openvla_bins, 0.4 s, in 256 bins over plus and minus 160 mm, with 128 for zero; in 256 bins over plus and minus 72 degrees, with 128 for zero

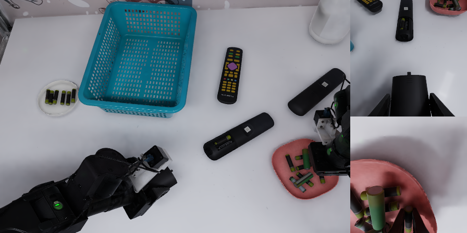R 345 125 721, 3 47 88, 100 -3 -2, 9. L -39 139 661, 65 -4 76, 53 73 -42, 50. Camera 724, -3 -47 -88

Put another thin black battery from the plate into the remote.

125 114 104 128 127 126 0 128 128 128 128 128 128 140
